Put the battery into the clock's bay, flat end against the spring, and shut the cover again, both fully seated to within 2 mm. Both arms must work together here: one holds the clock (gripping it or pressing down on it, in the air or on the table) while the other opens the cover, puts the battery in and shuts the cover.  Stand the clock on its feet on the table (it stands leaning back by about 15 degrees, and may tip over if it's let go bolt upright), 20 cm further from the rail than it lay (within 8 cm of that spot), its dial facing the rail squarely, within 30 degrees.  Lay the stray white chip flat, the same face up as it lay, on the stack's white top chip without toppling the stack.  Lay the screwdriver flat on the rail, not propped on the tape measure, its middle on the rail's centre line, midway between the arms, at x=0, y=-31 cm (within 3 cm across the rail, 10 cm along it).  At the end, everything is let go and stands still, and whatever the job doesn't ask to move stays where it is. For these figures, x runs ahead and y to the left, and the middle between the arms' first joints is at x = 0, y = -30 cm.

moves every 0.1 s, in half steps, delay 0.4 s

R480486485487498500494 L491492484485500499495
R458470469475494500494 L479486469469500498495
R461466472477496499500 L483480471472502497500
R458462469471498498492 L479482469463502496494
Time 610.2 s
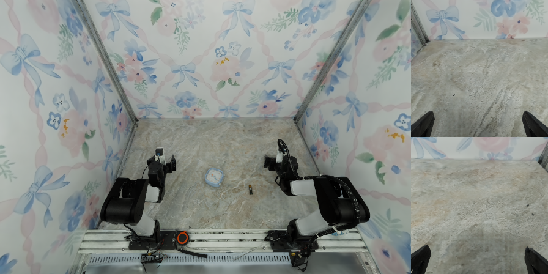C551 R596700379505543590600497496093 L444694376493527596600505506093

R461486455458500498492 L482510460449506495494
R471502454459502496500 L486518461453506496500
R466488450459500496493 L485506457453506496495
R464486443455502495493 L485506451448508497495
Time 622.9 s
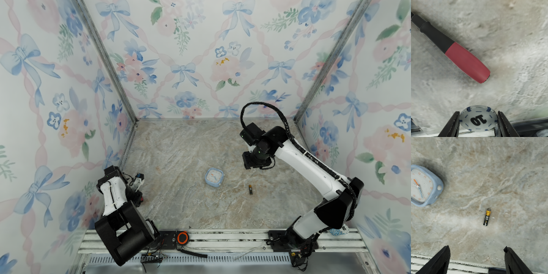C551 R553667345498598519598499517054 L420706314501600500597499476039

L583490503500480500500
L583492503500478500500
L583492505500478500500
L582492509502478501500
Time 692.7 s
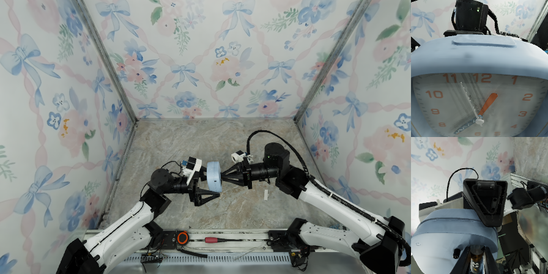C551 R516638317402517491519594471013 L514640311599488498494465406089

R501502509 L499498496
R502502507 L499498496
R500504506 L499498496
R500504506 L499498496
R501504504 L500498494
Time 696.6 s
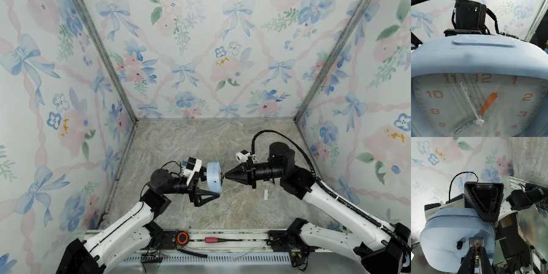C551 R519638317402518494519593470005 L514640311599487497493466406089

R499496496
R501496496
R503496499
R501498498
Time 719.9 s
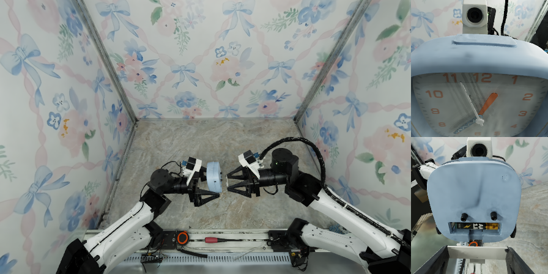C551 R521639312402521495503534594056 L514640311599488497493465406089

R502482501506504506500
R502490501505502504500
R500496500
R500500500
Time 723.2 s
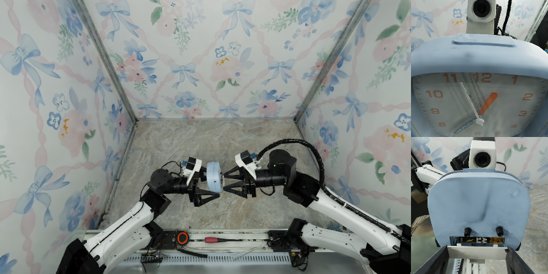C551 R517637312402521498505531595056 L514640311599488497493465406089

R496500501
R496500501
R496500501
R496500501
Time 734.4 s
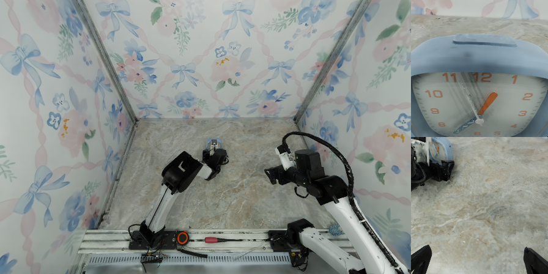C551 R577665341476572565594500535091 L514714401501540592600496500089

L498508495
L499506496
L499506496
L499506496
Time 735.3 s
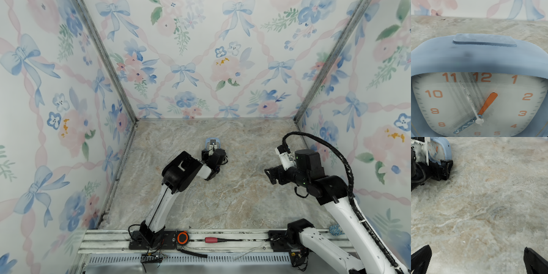C551 R577665341476572565594500535091 L512714401499539592600497502089

L501506498
L501504498
L501504498
L499504497
L499504497
L499506497
L501504498
L499504497
L499504497497500501514
L498504499
L499504497
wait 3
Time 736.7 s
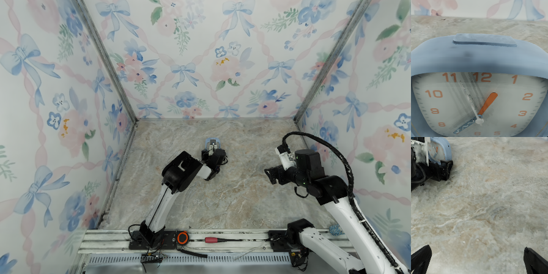C551 R577665341476572565594500535091 L512715401499540592600497502090

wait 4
L501496490
L501494477
L501492466
L501488460
L504482459
L504474457
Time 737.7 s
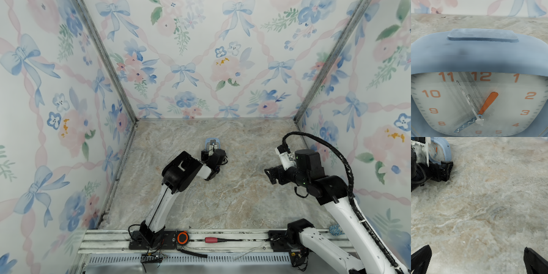C551 R577665341476572565594500535091 L512715401499541591600498502092

L504442444
L506408434
L506378428506498494500
L507360430509496492500
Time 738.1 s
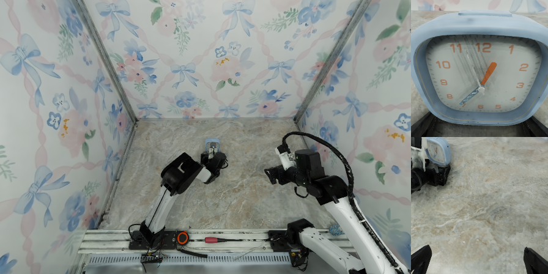C551 R577665341476572565594500535091 L511715395498541591600500502092

L499402455508496494500
L491450478503494497500
L486492493499494502500
L488502498
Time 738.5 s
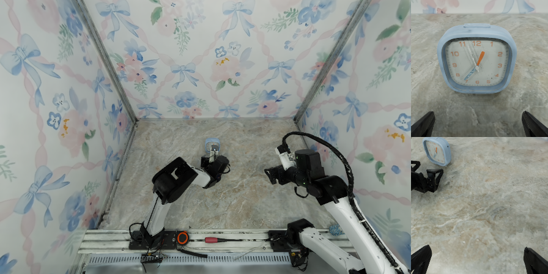C551 R577665341476572565594500535091 L513705384500543591600500500092

L491494501
L495490502505496498500
L497488503505496498500
L499488504
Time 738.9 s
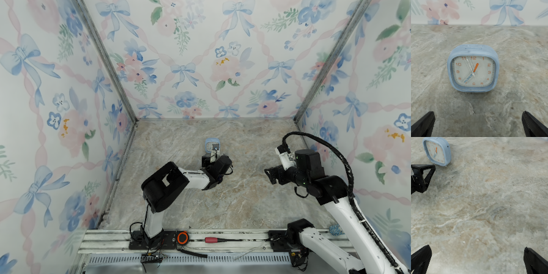C551 R577665341476572565594500535091 L514696379501541591600499500092

L501488504
L503488503
L503490503
L503492503
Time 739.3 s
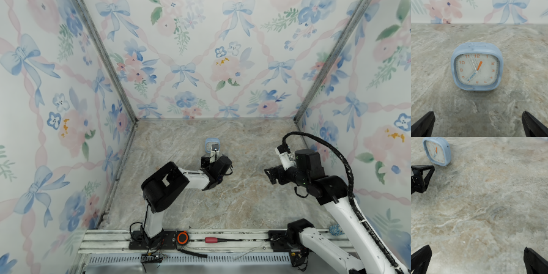C551 R577665341476572565594500535091 L513697379499542591600500501092

L504492501
L502494501
L502496501
hold
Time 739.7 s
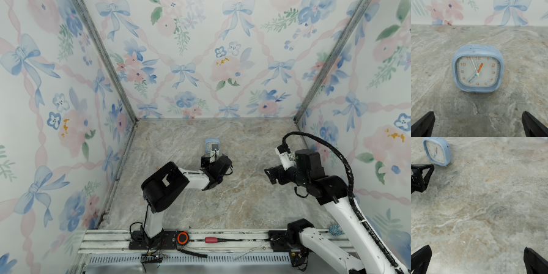C551 R577665341476572565594500535091 L513696379498540591600499502092

hold
hold
hold
hold
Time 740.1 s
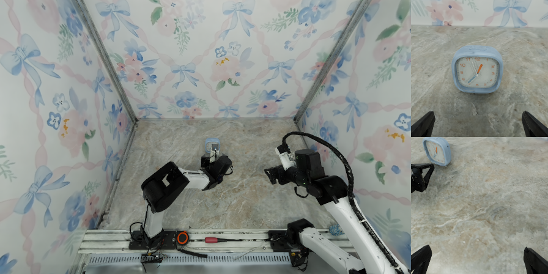C551 R577665341476572565594500535091 L513696379499540592600499502092

hold
hold
hold
hold
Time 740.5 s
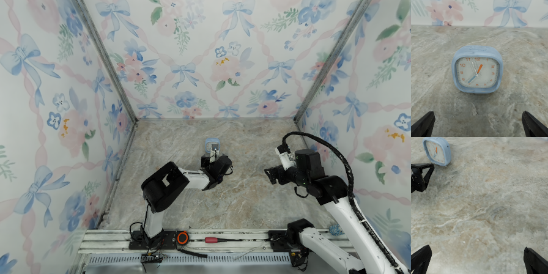C551 R577665341476572565594500535091 L513696379499540592600499502092

hold
hold
hold
hold
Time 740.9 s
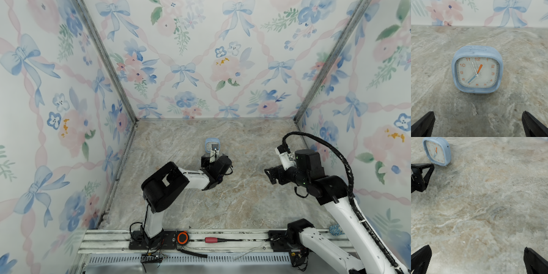C551 R577665341476572565594500535091 L513696379499540592600499502092

done
